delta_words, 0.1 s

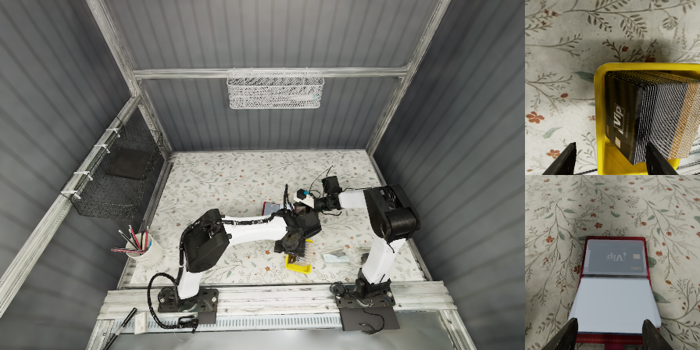R 138 821 482, -83 55 10, 13 1 99, 52. L 98 809 302, 12 99 7, 97 -10 -20, 60. Camera 876, -1 77 64, 100 1 0

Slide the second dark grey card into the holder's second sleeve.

R left 7 down 18 away 4 cw 1 tipleft 2 open 1 L right 21 up 6 away 1 tipnear 2 cw 1 tipright 15 close 11
